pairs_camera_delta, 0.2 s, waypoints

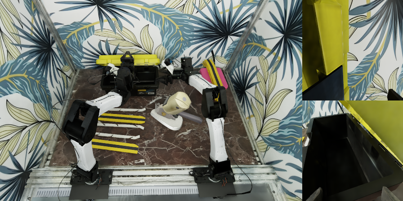R 51 -159 1013, -93 -3 37, 26 -77 58, 76. L -120 -222 874, -2 -86 50, 2 -50 -86, 86. Camera 891, 1 -56 -83

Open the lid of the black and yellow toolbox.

R: position x=+2 y=+7 z=+12 rotation rx=-1.0 ry=+2.7 rz=+0.5 grip=+1 | L: position x=+2 y=-40 z=+11 rotation rx=-0.1 ry=-0.7 rz=+1.6 grip=-1
